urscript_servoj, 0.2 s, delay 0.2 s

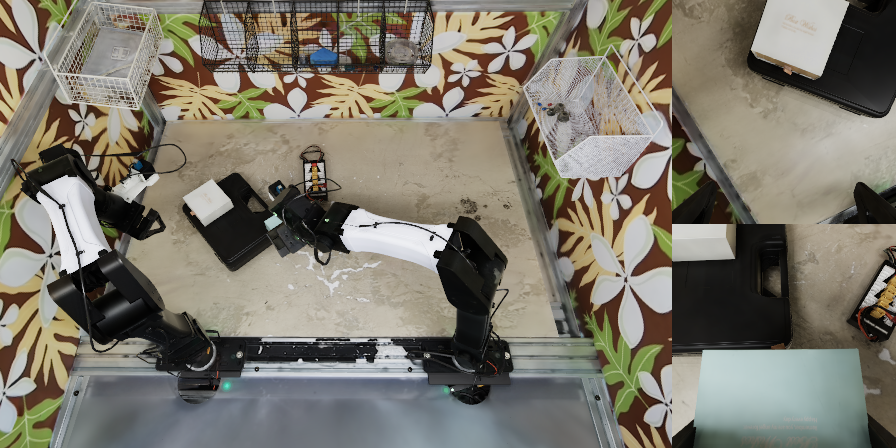R joints 60 105 81 -28 14 16, 268 96 142, 49 40 -78, 63 -77 1, 91. L joints 34 84 81 -78 19 61, 257 420 199, 29 -17 -94, -48 -88 1, 94. Camera -170 -22 928, 49 2 -87, 1 -100 -2
servoj([1.0540, 1.8284, 1.4091, -0.4917, 0.2463, 0.2846]) # right
rq_move(9) # right
servoj([0.5994, 1.4635, 1.4146, -1.3574, 0.3260, 1.0692]) # left
rq_move(0) # left

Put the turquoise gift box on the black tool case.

servoj([1.1010, 2.0633, 1.7749, -0.6347, 0.2715, 0.3202]) # right
rq_move(20) # right
